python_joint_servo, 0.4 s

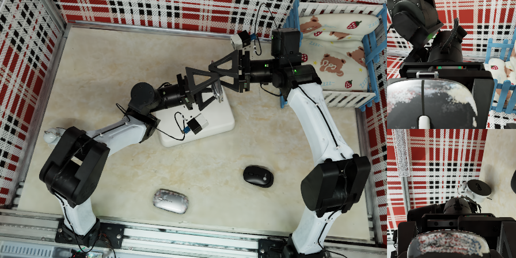R joints 16 117 107 -34 -73 44, 425 -22 282, -4 98 -19, 7 -19 -98, 55. L joints -26 112 61 69 47 78, 397 -25 271, 26 -94 22, 9 -20 -98, 86. Camera 36 7 919, 34 2 -94, 10 -100 2
right.servo_j([0.276, 2.045, 1.870, -0.586, -1.282, 0.769])
right.gripper.move(0.055)
left.servo_j([-0.446, 1.952, 1.072, 1.212, 0.826, 1.360])
left.gripper.move(0.086)

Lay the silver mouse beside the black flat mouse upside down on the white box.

right.servo_j([0.268, 2.055, 1.876, -0.664, -1.259, 0.668])
right.gripper.move(0.014)
left.servo_j([-0.407, 1.926, 1.010, 1.278, 0.909, 1.299])
